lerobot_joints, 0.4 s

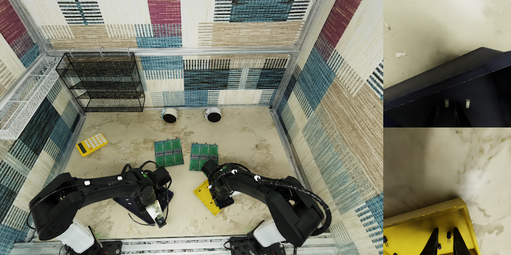R joints 37 83 41 -48 0 106, 172 -180 17, -1 1 -100, -94 -34 0, 18. L joints -52 93 51 -47 0 97, 161 102 16, -1 -1 -100, -53 85 0, 19. Camera -127 -61 884, 63 -1 -77, -3 -100 -1
{"right_j1.pos": 36.8, "right_j2.pos": 83.3, "right_j3.pos": 41.3, "right_j4.pos": -47.6, "right_j5.pos": 0.1, "right_j6.pos": 105.7, "right_grip.pos": 19, "left_j1.pos": -51.8, "left_j2.pos": 93.5, "left_j3.pos": 51.1, "left_j4.pos": -47.3, "left_j5.pos": 0.0, "left_j6.pos": 96.5, "left_grip.pos": 20}

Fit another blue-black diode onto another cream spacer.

{"right_j1.pos": 36.5, "right_j2.pos": 84.0, "right_j3.pos": 41.1, "right_j4.pos": -47.9, "right_j5.pos": 0.0, "right_j6.pos": 105.5, "right_grip.pos": 14, "left_j1.pos": -51.5, "left_j2.pos": 94.2, "left_j3.pos": 51.3, "left_j4.pos": -47.3, "left_j5.pos": 0.4, "left_j6.pos": 96.8, "left_grip.pos": 15}
